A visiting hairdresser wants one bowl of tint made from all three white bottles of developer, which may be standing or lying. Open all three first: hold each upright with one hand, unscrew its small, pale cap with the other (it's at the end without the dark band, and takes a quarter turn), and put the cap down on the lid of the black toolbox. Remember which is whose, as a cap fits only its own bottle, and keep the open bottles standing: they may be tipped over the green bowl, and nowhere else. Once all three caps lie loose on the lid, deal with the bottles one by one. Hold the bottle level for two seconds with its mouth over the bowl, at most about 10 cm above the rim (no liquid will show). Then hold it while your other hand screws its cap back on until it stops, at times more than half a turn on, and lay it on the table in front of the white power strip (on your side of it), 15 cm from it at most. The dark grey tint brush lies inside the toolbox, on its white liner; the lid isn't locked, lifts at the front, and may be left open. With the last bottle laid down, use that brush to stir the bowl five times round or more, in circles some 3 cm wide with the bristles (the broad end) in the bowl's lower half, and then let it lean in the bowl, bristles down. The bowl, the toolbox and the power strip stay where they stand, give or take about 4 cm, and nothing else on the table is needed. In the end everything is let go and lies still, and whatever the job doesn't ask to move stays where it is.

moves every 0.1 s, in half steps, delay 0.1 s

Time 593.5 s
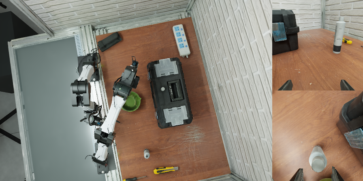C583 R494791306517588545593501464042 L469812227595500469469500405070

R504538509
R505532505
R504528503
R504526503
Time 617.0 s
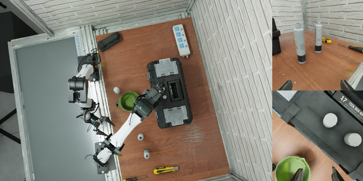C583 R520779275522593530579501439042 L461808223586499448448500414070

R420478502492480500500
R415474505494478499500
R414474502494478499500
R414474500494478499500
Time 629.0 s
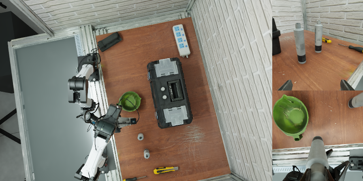C583 R476776237515598509502509400020 L461808223586499448448500414070

R531508421500558492490
R531508423500556490490
R528510424500556490490
R527518428498554489490
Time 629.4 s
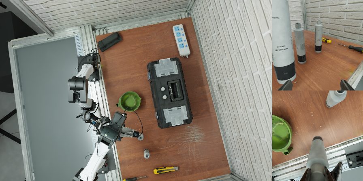C583 R480780226516599501474505404020 L461808223586499448448500414070

R527524432496552491490
R520514455496536491490
R514520472498524491490
R512524484498514491490
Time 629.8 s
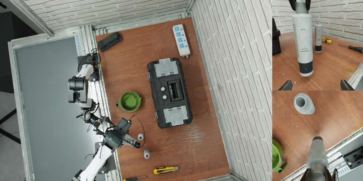C583 R483785218516599494456502410020 L461808223586499448448500414070

R509532486497510493490
R511520486498508491490
R510514490500506490490
R508510489502506490490
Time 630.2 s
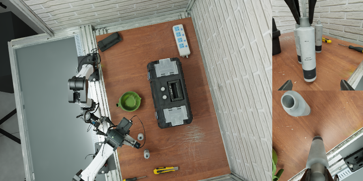C583 R483791217514599491453499412020 L461808223586499448448500414070

R506510489502506492490
R506506489502506490490
R506504491502504490490
R504504491502504492490
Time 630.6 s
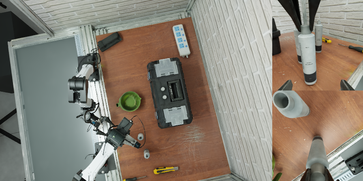C583 R483795217514599491453498412020 L461808223586499448448500414070

R504502491500504492490
R504498491500504492490
R506498491500504492490
R506498491500504492490
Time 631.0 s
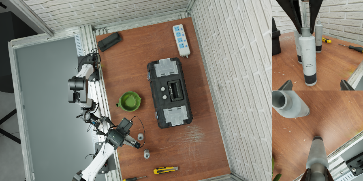C583 R483796217514599491453499412020 L461808223586499448448500414070

R506498491500504492490
R506498491500504492490
R506498491500504492490
R506498493499502494490
R508498493497502493490
